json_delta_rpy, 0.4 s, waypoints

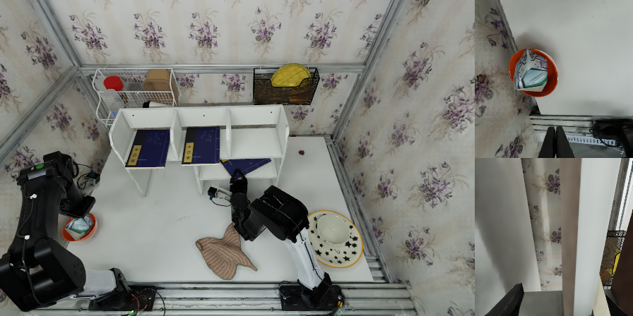R 417 -64 101, 100 4 0, 0 -5 100, 62. L 207 440 183, 4 23 -97, -20 -95 -24, 0. Camera -138 -65 864, 65 0 -76, 0 -100 0

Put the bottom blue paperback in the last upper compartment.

{"right": {"position": {"x": -24.0, "y": -4.8, "z": -29.1}, "rotation": {"roll": -3.8, "pitch": 5.1, "yaw": 0.5}}, "left": {"position": {"x": 0.1, "y": 0.0, "z": 0.1}, "rotation": {"roll": 0.0, "pitch": 0.2, "yaw": -0.3}}}
